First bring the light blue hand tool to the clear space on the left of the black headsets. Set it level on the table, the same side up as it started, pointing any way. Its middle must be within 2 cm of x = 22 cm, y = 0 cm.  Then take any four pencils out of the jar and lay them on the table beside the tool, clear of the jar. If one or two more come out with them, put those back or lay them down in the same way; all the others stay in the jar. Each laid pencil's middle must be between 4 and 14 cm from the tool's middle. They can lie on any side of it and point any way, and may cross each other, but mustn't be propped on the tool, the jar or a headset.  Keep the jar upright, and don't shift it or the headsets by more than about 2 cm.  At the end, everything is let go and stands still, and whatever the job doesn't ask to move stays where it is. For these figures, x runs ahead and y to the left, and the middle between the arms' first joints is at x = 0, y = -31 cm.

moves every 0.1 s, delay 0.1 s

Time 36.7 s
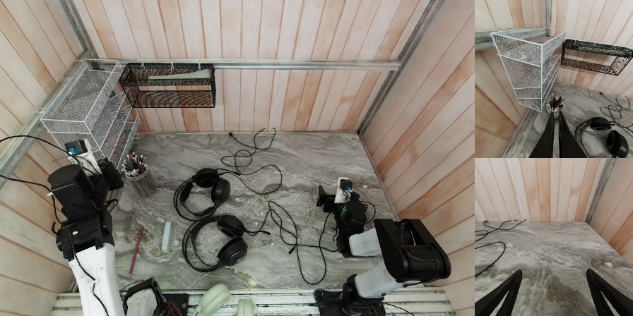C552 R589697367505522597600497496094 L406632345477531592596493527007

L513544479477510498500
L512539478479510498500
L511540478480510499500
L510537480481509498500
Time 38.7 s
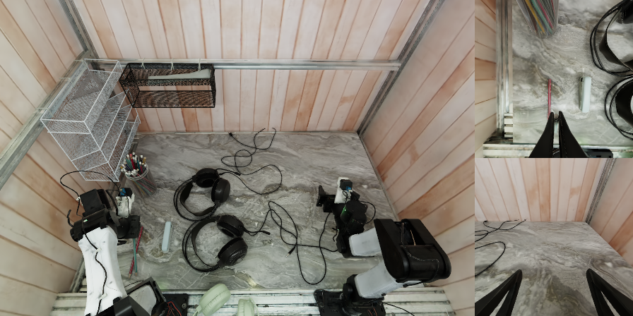C552 R589697367505522597600497496094 L412692325500592539600500501007

L501540514
L500538514
L499534514
L499528512
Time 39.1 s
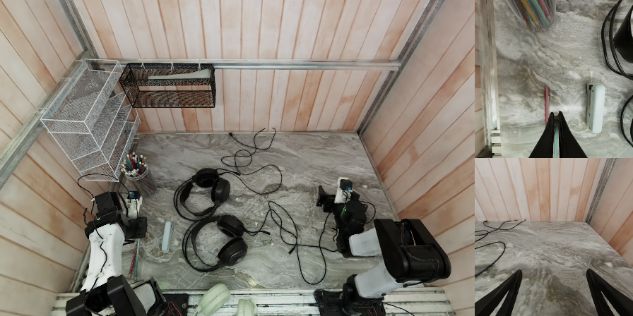C552 R589697367505522597600497496094 L412704329500593538600500500007

L500523511
L500519510
L500515509
L501513506
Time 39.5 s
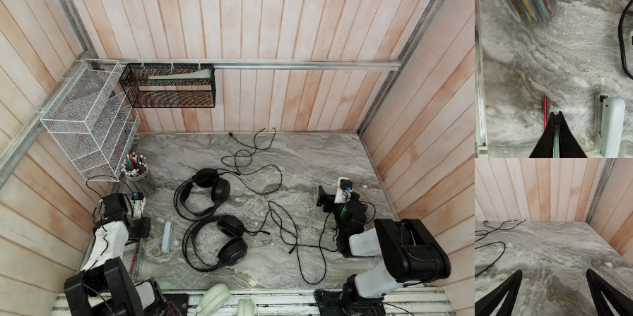C552 R589697367505522597600497496094 L412712333499593538600501501007

L502511504
L503511502
L503511501
L503512500497500498500
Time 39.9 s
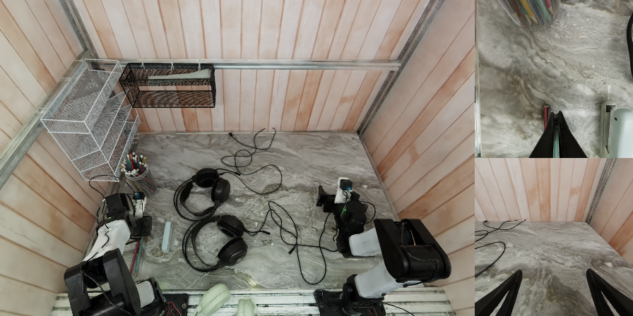C552 R589697367505522597600497496094 L411715335498592540600501501007

L503511499497500498500
L503508498497500498500
L504505497
L504504496498500498500
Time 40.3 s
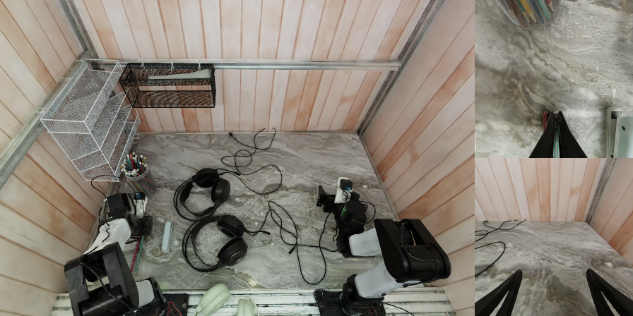C552 R589697367505522597600497496094 L411717336498592540600501501007

L505505494497500498500
L505505493497500497500
L505505493496500497500
L504505494497500498500
